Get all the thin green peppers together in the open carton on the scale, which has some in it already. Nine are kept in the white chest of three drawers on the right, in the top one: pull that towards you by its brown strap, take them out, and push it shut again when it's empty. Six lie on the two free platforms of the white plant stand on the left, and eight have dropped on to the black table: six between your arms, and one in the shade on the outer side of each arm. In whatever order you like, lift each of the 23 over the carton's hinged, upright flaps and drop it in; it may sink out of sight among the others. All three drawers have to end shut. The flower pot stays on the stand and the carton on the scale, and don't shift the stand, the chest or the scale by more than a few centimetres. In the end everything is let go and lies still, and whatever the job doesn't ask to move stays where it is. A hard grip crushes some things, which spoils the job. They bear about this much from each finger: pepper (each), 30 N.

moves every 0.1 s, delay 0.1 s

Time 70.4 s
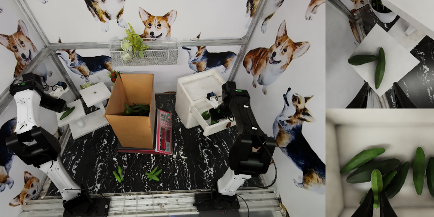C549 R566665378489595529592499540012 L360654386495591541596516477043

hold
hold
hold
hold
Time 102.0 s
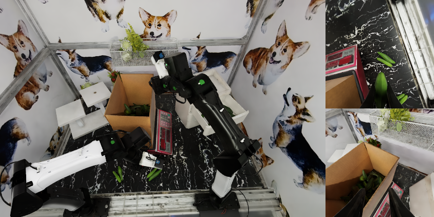C549 R491604382447549569582510556041 L480665319541591511476522406017

R575558492465530506500 L486408518508481479500
R574561491465531506500 L486407518510481478500
R573562490466535508500 L485406519511482476500
R574560488467537509500 L484405521512482475500
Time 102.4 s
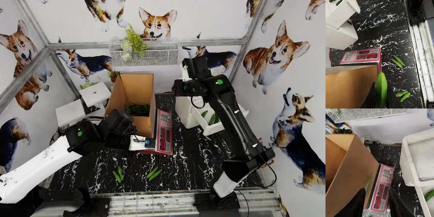C549 R519619382469569566595528516041 L477632325556577531501537407017

R572559488469541511500 L481404525514481474500
R571557488470544512500 L480404527516481474500
R566558490473545514500 L479413539516479476500
R561558493475546514500 L479421552515476478500
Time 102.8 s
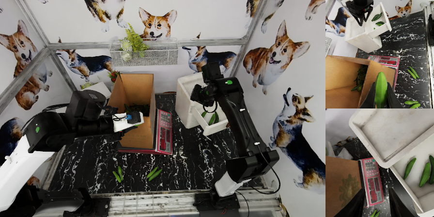C549 R539632382485581556590535473041 L471607333564558550525546415017

R549557500478540513500 L484455569504472481500
R538554506481535512500 L488482580494470482500
R526550507484525509500 L491507572484471482500
R519545506486518507500 L493515560481474481500
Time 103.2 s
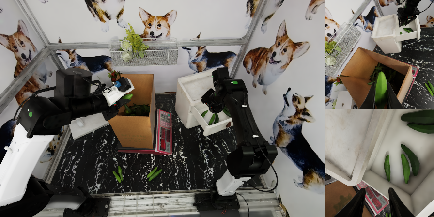C549 R554645383495589545568536436041 L464597353553551568555541427017

R512531502490511504500 L495508540486481483500
R507520500493507503500 L495500527493486487500
R504516497494504502500 L498491514499493490500
R504516496493503502500 L500488506502496492500
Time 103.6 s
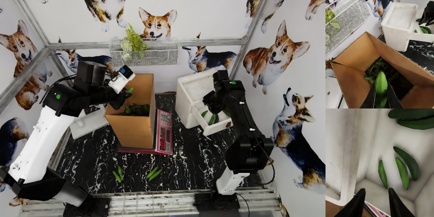C549 R557651386497591541560535428041 L461606367543559569572523435017

R504516496493502501500 L500486504503498494500
R504516495493502501500 L501486504504499494500
R503514495494502501500 L501486504504499495500
R502511495495501501500 L502487504504500495500
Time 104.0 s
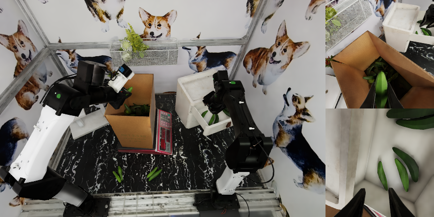C549 R558653386497592539558533426041 L461606367543559569574520436017

R501506496497500501500 L502487503504500496500
R500502497 L502488503504500496500
R500501498 L502491502504500497500
L501495502
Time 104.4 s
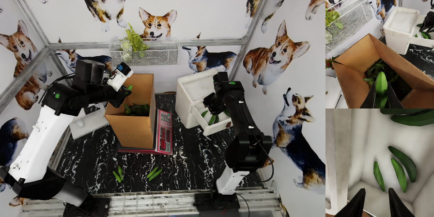C549 R558655385496593536557532424041 L461603368544556570575520437017

L500498500
hold
L499502498
L498502497
